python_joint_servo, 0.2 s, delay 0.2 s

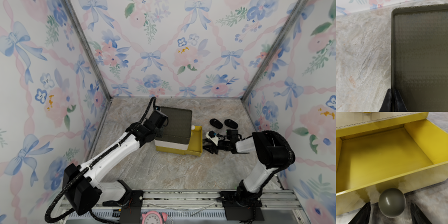R joints 1 104 31 18 -53 -44, 311 -166 19, 33 81 -49, 91 -41 -7, 55. L joints -38 74 67 -45 -24 -19, 307 149 223, 68 -3 -73, -15 -98 -9, 5. Camera -112 85 859, 64 -1 -77, 0 -100 1
right.servo_j([0.013, 1.813, 0.543, 0.317, -0.928, -0.776])
right.gripper.move(0.055)
left.servo_j([-0.672, 1.287, 1.163, -0.786, -0.420, -0.340])
left.gripper.move(0.005)

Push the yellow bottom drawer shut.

right.servo_j([0.218, 2.091, 0.628, 0.945, -1.059, -0.457])
right.gripper.move(0.050)
left.gripper.move(0.000)
